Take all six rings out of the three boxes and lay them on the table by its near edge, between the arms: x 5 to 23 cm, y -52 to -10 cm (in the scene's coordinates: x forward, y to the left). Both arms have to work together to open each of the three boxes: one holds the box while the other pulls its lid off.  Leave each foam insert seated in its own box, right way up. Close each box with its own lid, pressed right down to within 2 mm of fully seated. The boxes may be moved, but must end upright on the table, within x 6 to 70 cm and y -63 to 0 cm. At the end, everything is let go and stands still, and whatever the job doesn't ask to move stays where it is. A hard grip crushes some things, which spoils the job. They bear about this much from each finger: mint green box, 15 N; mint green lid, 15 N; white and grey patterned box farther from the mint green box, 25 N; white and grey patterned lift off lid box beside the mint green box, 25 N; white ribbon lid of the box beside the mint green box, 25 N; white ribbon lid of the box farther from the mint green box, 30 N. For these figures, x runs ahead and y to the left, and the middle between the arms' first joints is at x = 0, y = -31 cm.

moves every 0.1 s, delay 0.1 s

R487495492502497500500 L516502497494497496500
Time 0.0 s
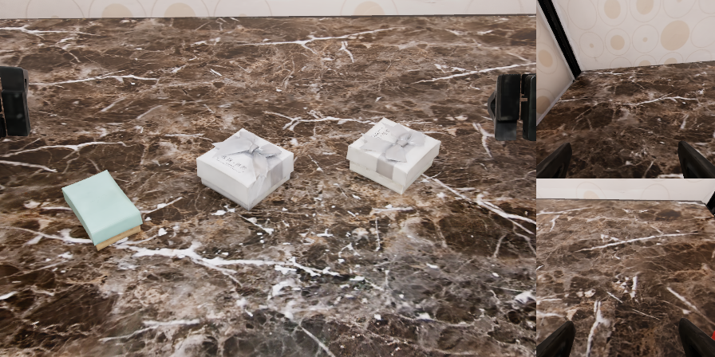C540 R576584385500550587600497502095 L421572381491519598599510507095

R474489485503493500500 L532504495488493493500
R455480474507487501500 L550504492480487487500
R444471469511483501500 L552508491472479484500
R439471465513479502500 L543519486464473483500
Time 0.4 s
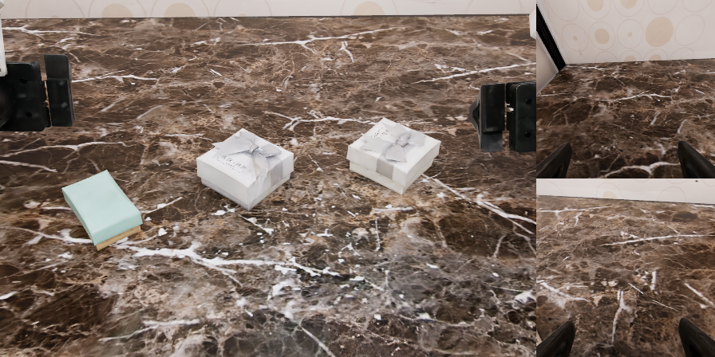C540 R563581378488546588599497516095 L441568381494530595600500506095

R438473465514477502500 L533532478457469484500
R438474465516476502500 L527539471454468485500
R435472466518474502500 L527539468452468485500
R435470466519473503500 L530533465453469485500
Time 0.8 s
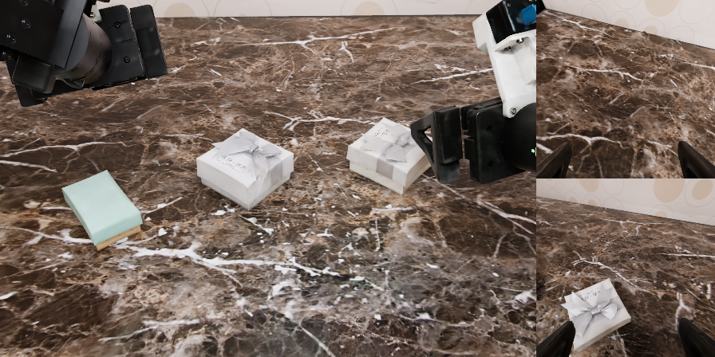C540 R544577366465538586592496539095 L457571382487560579596487526095

R435467467520473504500 L532528462455471485500
R434466466521474505500 L536525460455473484500
R433469464520475505500 L540523459455474484500
R437471465518478505500 L546520459456476484500
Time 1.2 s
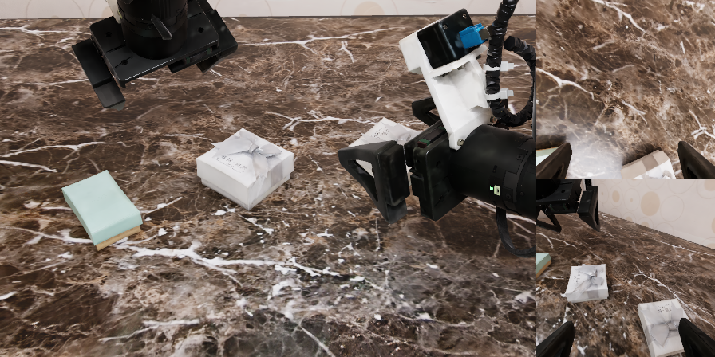C540 R522573353439526575575489565095 L472576379487588546583484554095

R441470469517482506500 L550517458458477485500
R453468479515488507500 L542514460464481489500
R461468487513493508500 L533511463470485493500
R478472497510498507500 L514507468478490498500
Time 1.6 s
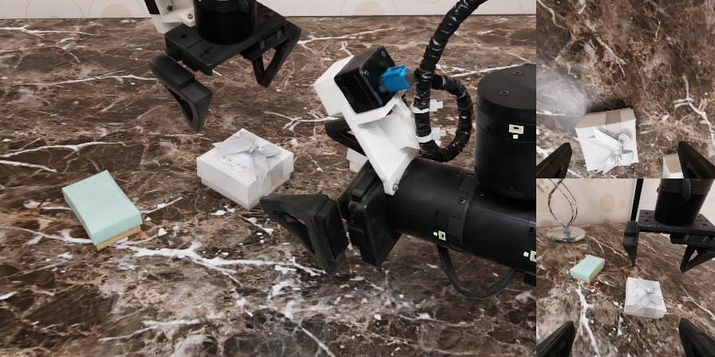C540 R504571341423520560558482580095 L491580375499599515569490572095

R488478502508501506500 L502504475485493501500
R495482505506502505500 L495503480490496503500
R495484504505502505500 L494502485493497503500
R495485504504501505500 L495502488494498503500
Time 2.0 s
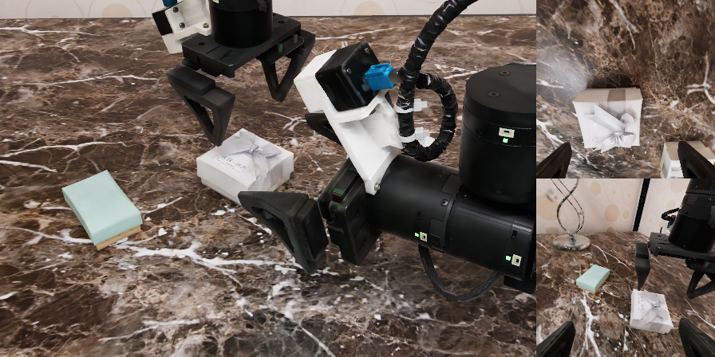C540 R501569340422515560557480580095 L494581371503600504564496577095

R495485503503501504500 L495502489495499504500
R496487503503500504500 L495502491496499503500
R498491502502500503500 L497502494497500503500
R499495500 L498502498
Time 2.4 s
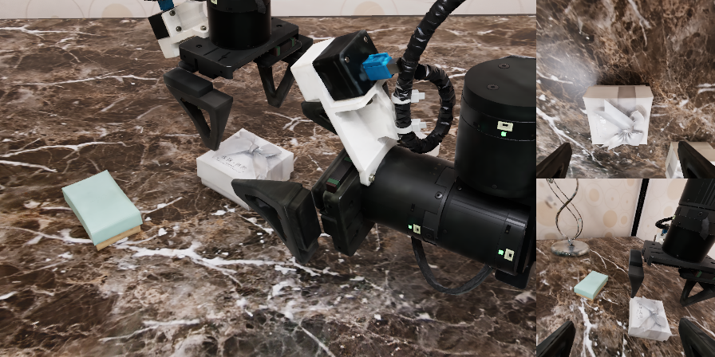C540 R500565341422511561558479579095 L493581368500600500563500578095

R500498500
hold
hold
hold
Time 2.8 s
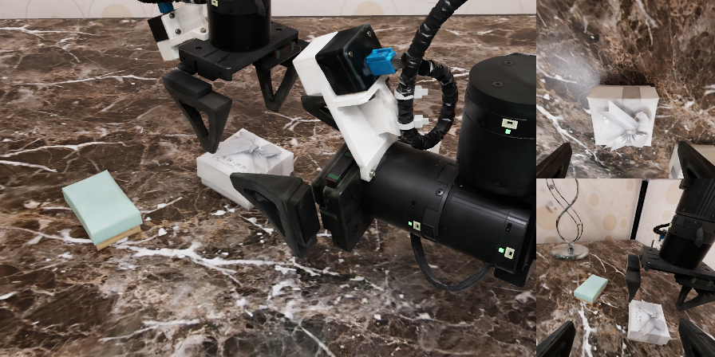C540 R500565341421510561558480578095 L493581367499600498563502578095

hold
L502508499
L503517496
L503528496501502499500
L501536497
L501530501
L503522505503501498500
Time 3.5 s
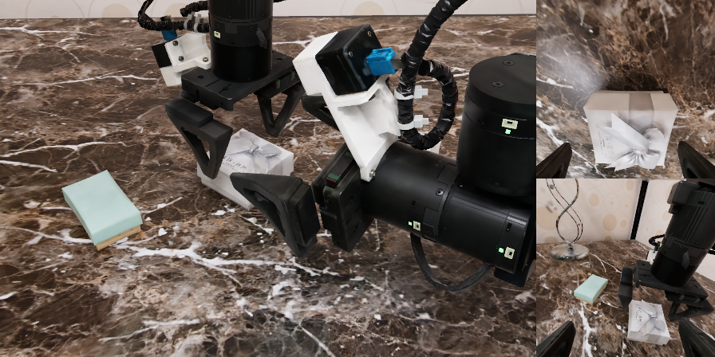C540 R500565341421510561558480578095 L492590365498600497564504577095

L504514505503501498500
L502510503
L500507501
L499506500
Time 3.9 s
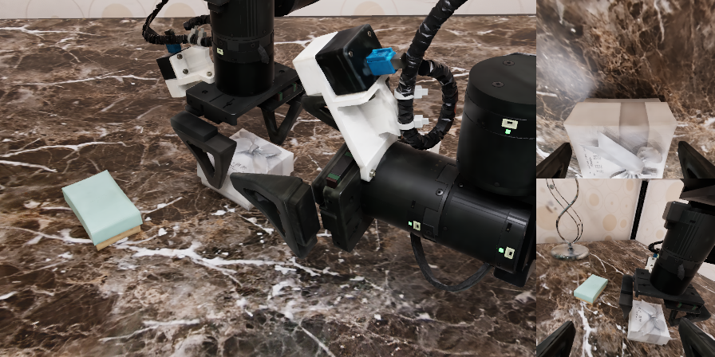C540 R500565341421510561558480578095 L494592367500600499564500577095

L498506499
L498506499
L498504499
hold
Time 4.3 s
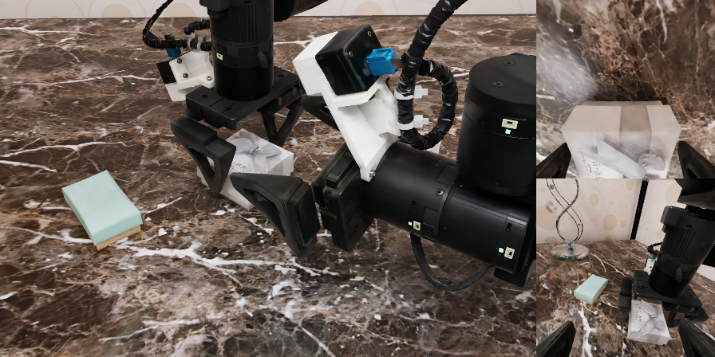C540 R500565341421510561558480578095 L493593366500600499564501577095

hold
hold
hold
hold
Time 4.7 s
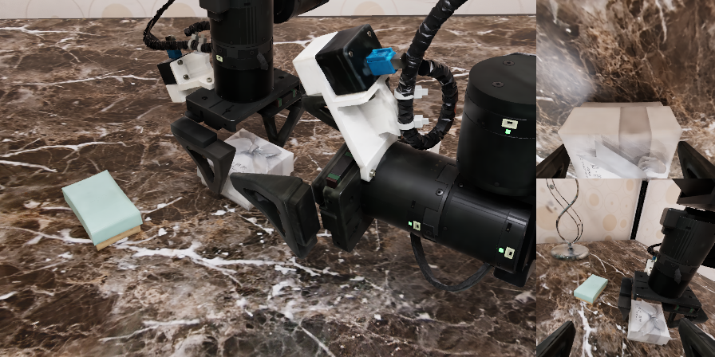C540 R500565341421510561558479579095 L493593366500600499565500576095

hold
L499500500500500500495
L500500500500500500495
L500499500500500500492
L500499500500500500492
L500499500500500500492
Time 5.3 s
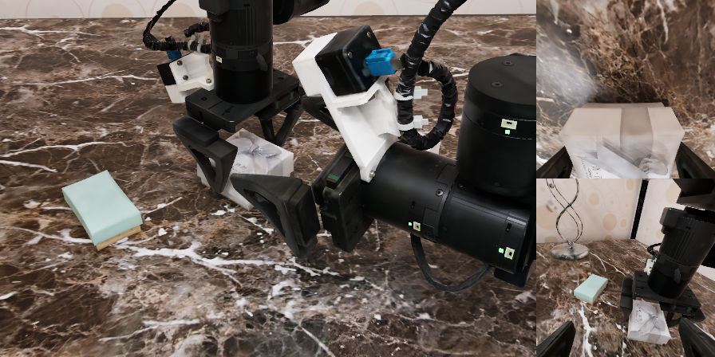C540 R500565341421510561558479579095 L493594366500600499565501576086

L500499500500500500492
L500499500500500500492
L500499500500500500493
hold
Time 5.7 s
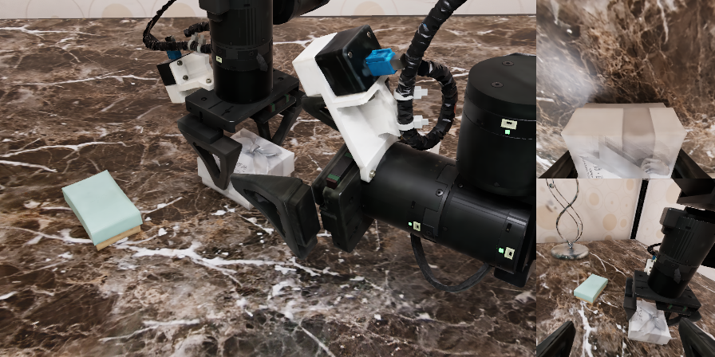C540 R500565341421510561558479579095 L493594366500600499565501576076

hold
hold
L500499500500500500506
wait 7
R499498510 L500489500501504499500
R499496520500500499500 L500480500501508497500
R498496518 L499473499503518494500
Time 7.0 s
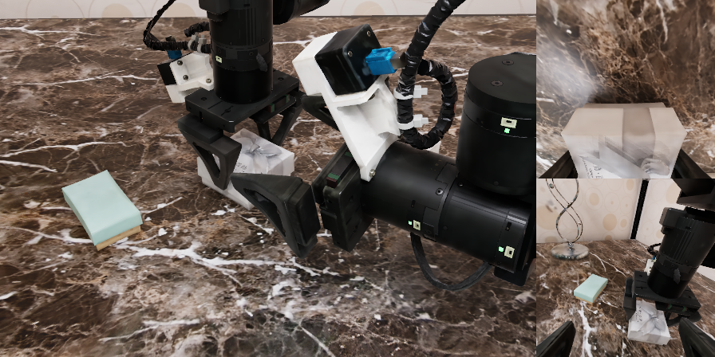C540 R500564343422510562559480578095 L493593366499600499567502574076

R497499509 L500466499506526490500
R497504499499497498500 L501463497508532487500
R497505498499498498500 L500467496508535486500
R497503498 L500474498508536485500
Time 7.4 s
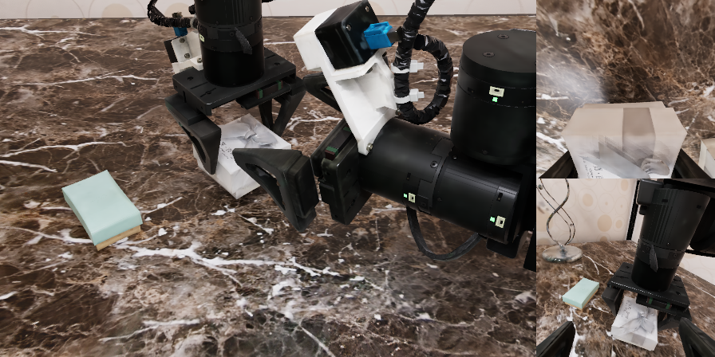C540 R500563346422510562560480578095 L492586364505600501582495557076

R498502499 L500478499507537485500
R498501500 L501479499508538484500
L503477499509538483500
L503476497509539483500
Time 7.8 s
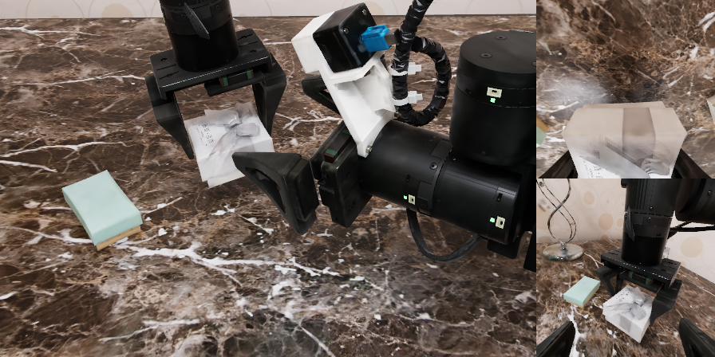C540 R500564346422511562559479578095 L489581362516599501596485525076

L504476497509539482500
L504476496509539482500
R500502500 L503477494509539482500
L502475493510539482500
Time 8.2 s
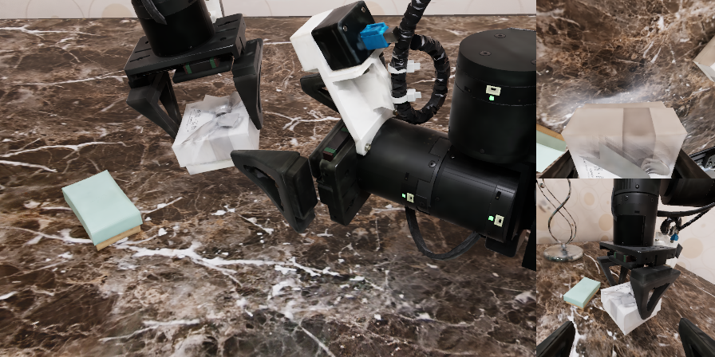C540 R500564346422511562559479578095 L488576360529596497594471485076

L500474490509540482500
L499472488509539483500
L498471486508538483500
L502475490507527486500
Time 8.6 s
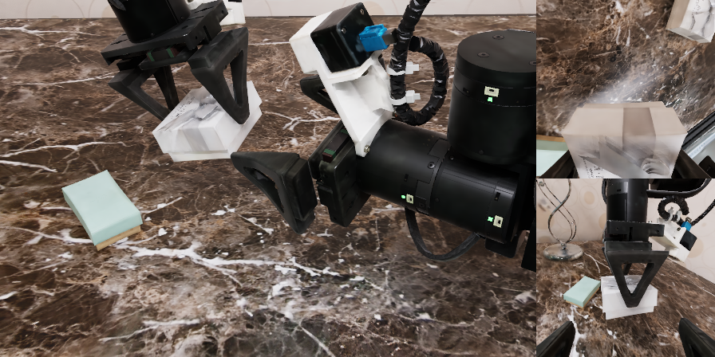C540 R500564346422511562559479578095 L485572358537593490582463456076

L505478495506517488500
L508480499505509489500
L509482502504505490500
L508483504504502491500
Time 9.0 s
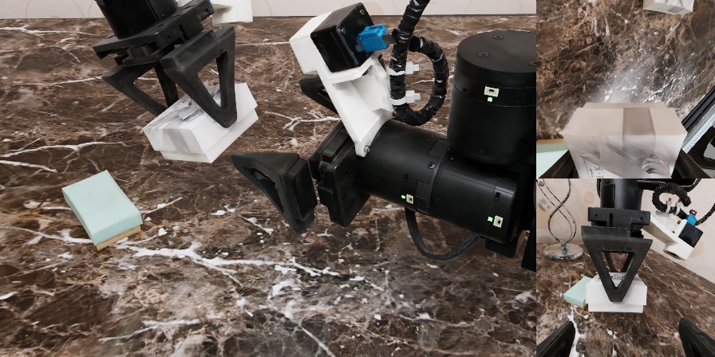C540 R500564346422511562559479578095 L484571355539591485571460442076

L508483505504501492500
L507485505504500493500
L506489504503500495500
L503496502501500497500
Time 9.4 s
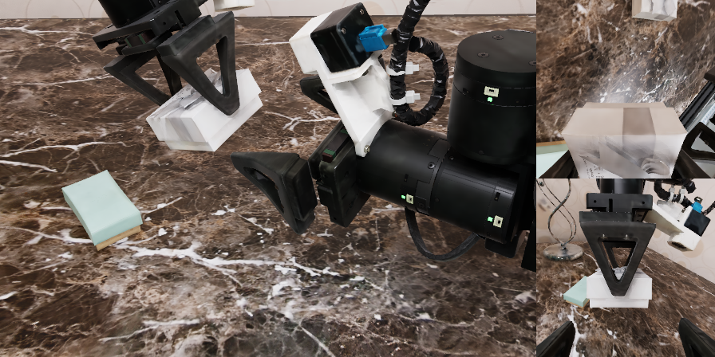C540 R500564346422511562559479578095 L486566355545589487567457440076

L502500502
L501502502
L500502502
L500502501
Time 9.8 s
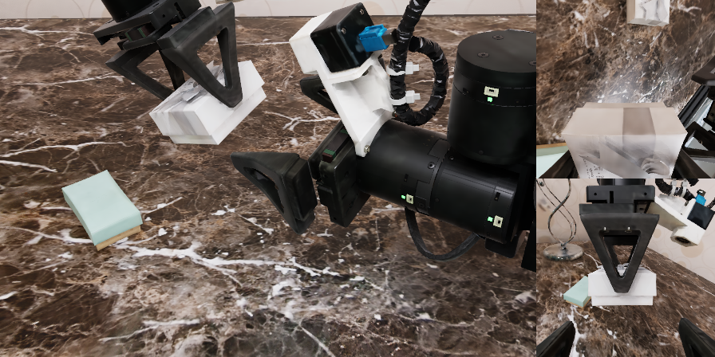C540 R500564346422511562559479578095 L486566356546588487566456439076

L500502501
L500502501
L500502501
L500502500
L499503500
L499503500
L499503500
L499503500
L499503500
L499503500
L499502500
L499502500
hold
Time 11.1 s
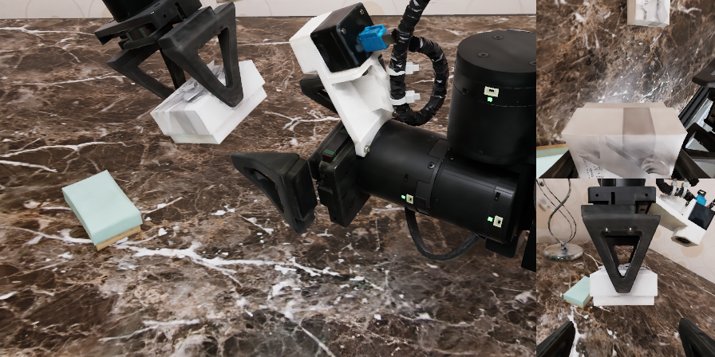C540 R500564346422511562559479578095 L486566356546588487566456439076

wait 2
R493501503500500500495
R486501507500501500495
R478505515501501501495
R474507521501501502495
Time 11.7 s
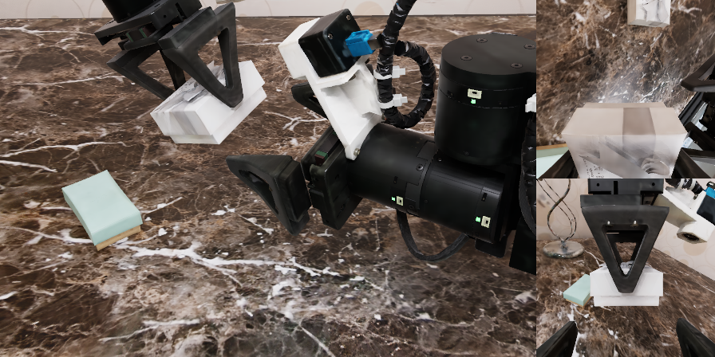C540 R496566348422513561558479579090 L486566356546588487566456439076

R474509525502501502495
R476507525502501503500
R482500520503501504500
R488497514503500504500
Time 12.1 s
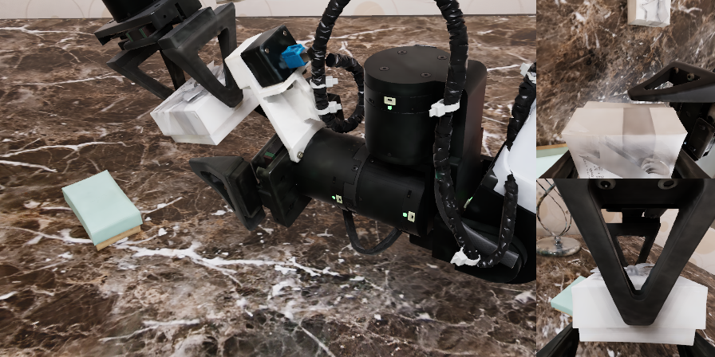C540 R489572354422515561558479579085 L486566356546588487566456439076

R495494507502500503500
R498494505502500502500
R500494503
R500494503
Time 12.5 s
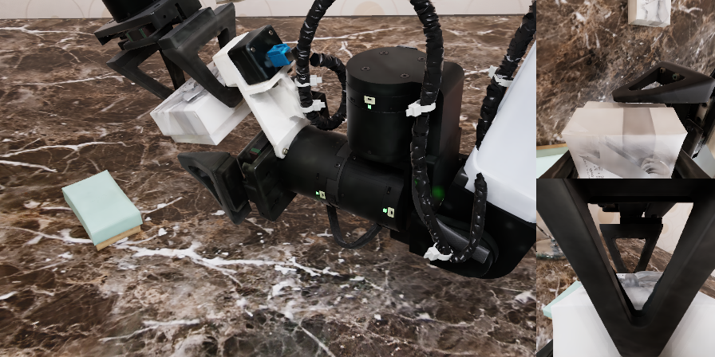C540 R487572356422513561558479579085 L486566356546588487567456439076

R500495503
R500495503
R500495503
R500496502
R500498500
hold
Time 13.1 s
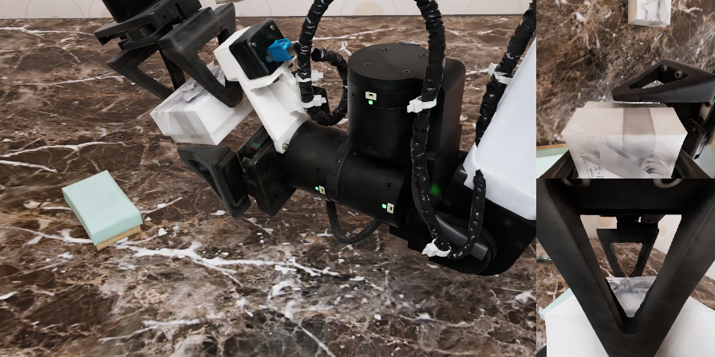C540 R487571356422511561559479578085 L486566356546588487567456439076

R500499500500500501495
R500500500500500500495
R500500500500500500492
R500501500499500500492
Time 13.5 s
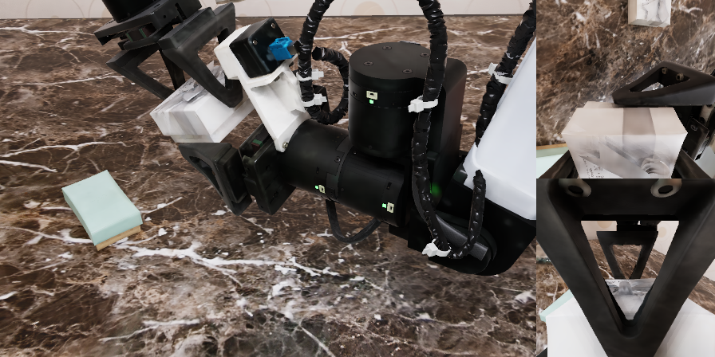C540 R486571356422511562559479578079 L486566356546588487567456439076

R500501500500500500492
R500501500500500500492
R500501499500500500495
hold
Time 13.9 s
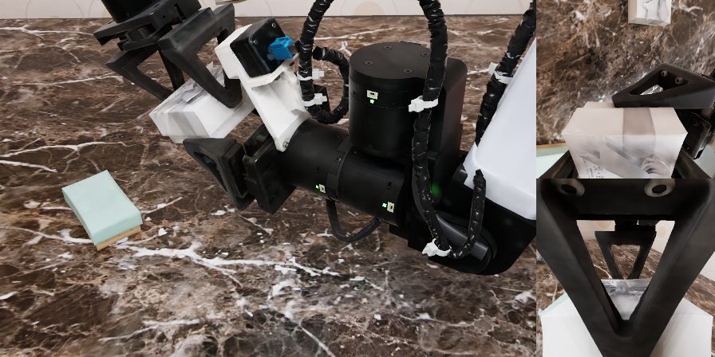C540 R487571357422511562559479578070 L486566356546588487567456440076

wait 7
R500501500499500500507
L499497501
L497494501
L494488502
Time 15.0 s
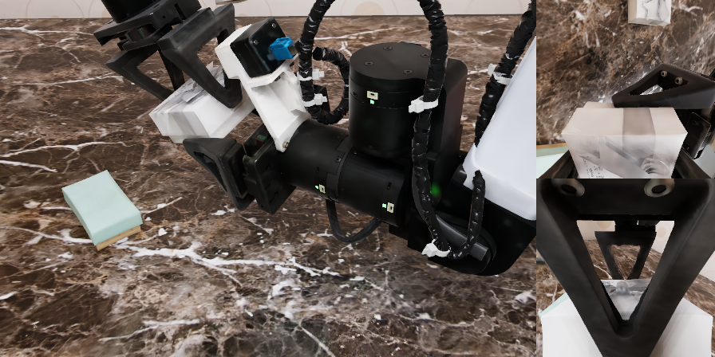C540 R487571357422510562559479578070 L486566356546588487567456439076

L491481503
L488474504
L486471503
L489479501
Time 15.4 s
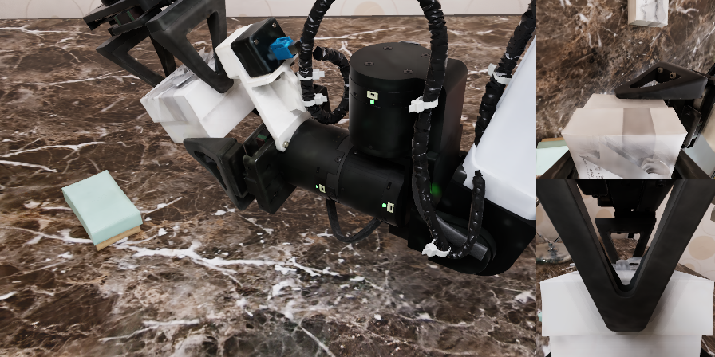C540 R487571357422510562559479578070 L483561357546588487566456439076

L493486500
L497493496
L499494496
L500493497
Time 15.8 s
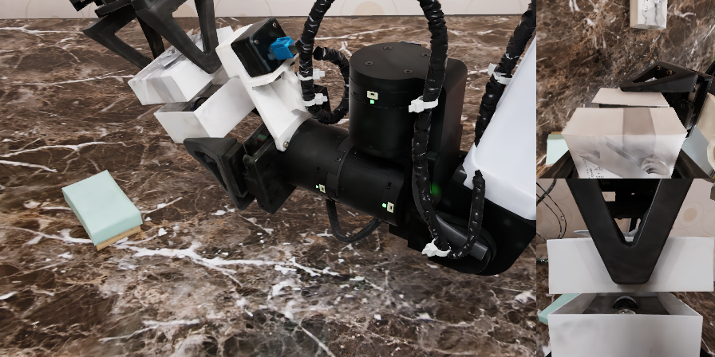C540 R487571357422511562559479578070 L482559358546588488567456440076

L500493498
L500494498
L500496498
L500498498
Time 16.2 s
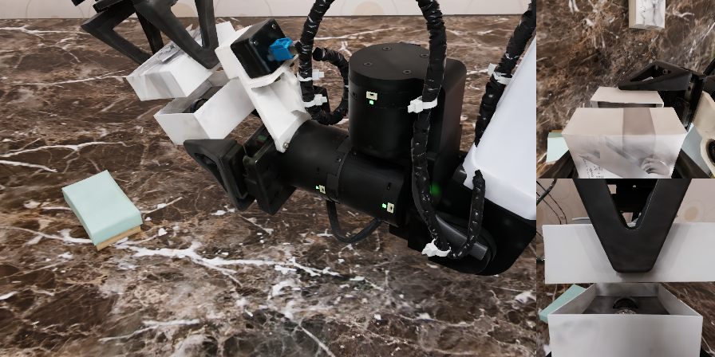C540 R487571357422511562559480578070 L482558358546588487567456439076

hold
hold
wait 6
L486500507
L472501514
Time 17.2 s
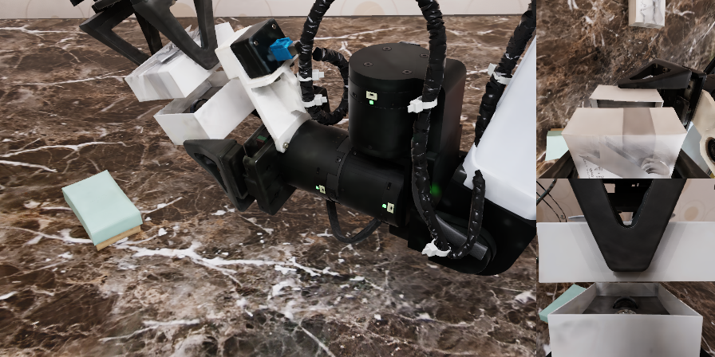C540 R487571357422511562559480578070 L482558358546588487567456439076

L460512528500499501500
L456524538499498501500
L466539537496488508500
L476548533493478514500
